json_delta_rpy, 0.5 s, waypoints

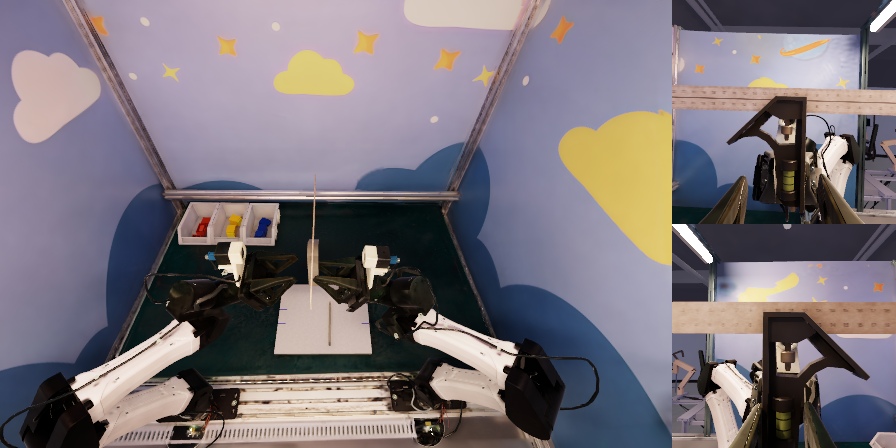R 141 -21 418, 2 87 48, 100 -2 -2, 27. L 147 39 424, 3 -89 45, -100 -1 5, 51. Camera -156 -26 891, 67 -5 -74, -4 -100 3

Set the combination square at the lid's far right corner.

{"right": {"position": {"x": 0.6, "y": 0.5, "z": -0.9}, "rotation": {"roll": 0.3, "pitch": 0.4, "yaw": 0.1}, "grip": 0.00}, "left": {"position": {"x": -4.5, "y": 1.7, "z": 5.8}, "rotation": {"roll": -0.7, "pitch": -2.0, "yaw": -0.4}, "grip": 0.53}}
